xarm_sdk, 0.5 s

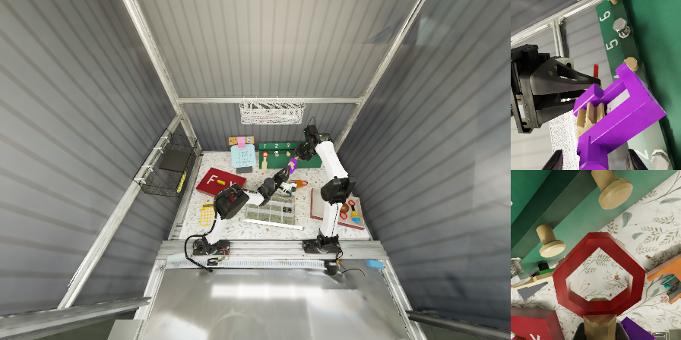R 466 -212 230, 37 23 -90, -53 -74 -40, 17. L 387 -139 206, 74 -65 17, 37 19 -91, 44. Camera -147 49 897, 61 1 -79, -1 -100 -2
right.set_servo_cartesian([466.2, -211.8, 229.9, -155.9, -8.8, -39.6])
right.set_gripper_position(150)
left.set_servo_cartesian([387.4, -139.1, 206.3, -79.6, 22.8, -127.1])
left.set_gripper_position(398)

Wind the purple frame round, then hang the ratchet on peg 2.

right.set_servo_cartesian([468.0, -211.7, 230.8, -155.6, -8.8, -40.3])
right.set_gripper_position(0)
left.set_servo_cartesian([348.3, -109.6, 202.6, -82.3, 18.6, -129.8])
